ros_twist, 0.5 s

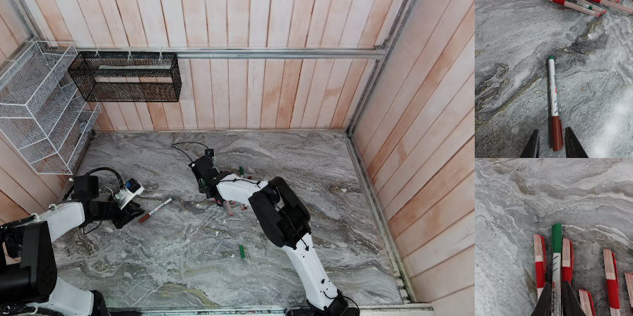R 470 17 33, 68 6 -73, 11 -99 2, 12. L 329 258 62, 44 -54 -72, -76 -65 2, 26. Camera -129 -61 878, 64 -1 -77, -2 -100 0

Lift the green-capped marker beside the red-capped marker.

right_twist: {linear: {x: 0.001, y: 0.000, z: -0.021}, angular: {x: 0.00, y: 0.00, z: 0.00}}
right_gripper: {position: 0.012}
left_twist: {linear: {x: 0.000, y: 0.000, z: 0.000}, angular: {x: 0.00, y: 0.00, z: 0.00}}
left_gripper: {position: 0.027}
